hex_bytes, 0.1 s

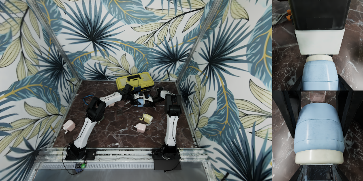R 113 873 523, -80 60 -1, -1 0 100, 49. L 57 832 523, 79 61 1, 1 0 -100, 55. Camera 896, 2 79 62, 100 -2 0

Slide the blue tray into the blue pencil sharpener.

80C8008218008008008358008008008008008007BD
